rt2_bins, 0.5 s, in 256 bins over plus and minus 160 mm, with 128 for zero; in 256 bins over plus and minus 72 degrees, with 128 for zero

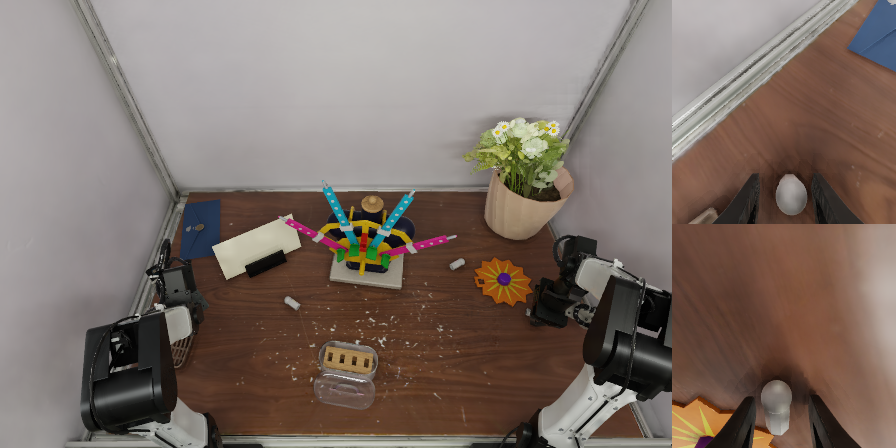R 314 -430 16, 13 1 -99, -91 39 -11, 40. L 334 450 32, 49 48 -73, 70 -72 0, 39. Camera -126 46 885, 65 1 -76, 0 -100 -2

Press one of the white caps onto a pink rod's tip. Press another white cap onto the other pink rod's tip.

0 127 129 128 128 128 128 143 128 128 127 128 128 128 145
